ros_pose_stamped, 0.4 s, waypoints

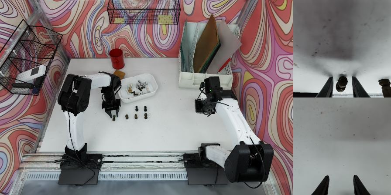R 228 -299 136, 33 0 -94, 0 -100 0, 37. L 258 169 16, -40 -7 -92, 17 -99 0, 32. Camera -196 -28 879, 56 1 -83, 0 -100 -1
right_pose: {position: {x: 0.2276, y: -0.2991, z: 0.1362}, orientation: {x: -0.985, y: 0.001, z: -0.170, w: 0.000}}
right_gripper: {position: 0.0368}
left_pose: {position: {x: 0.2580, y: 0.1694, z: 0.0160}, orientation: {x: 0.975, y: 0.084, z: -0.204, w: 0.016}}
left_gripper: {position: 0.0315}

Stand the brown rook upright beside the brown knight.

right_pose: {position: {x: 0.2275, y: -0.2991, z: 0.1360}, orientation: {x: -0.985, y: 0.001, z: -0.170, w: 0.000}}
right_gripper: {position: 0.0374}
left_pose: {position: {x: 0.2582, y: 0.1693, z: 0.0158}, orientation: {x: 0.975, y: 0.083, z: -0.204, w: 0.017}}
left_gripper: {position: 0.0026}
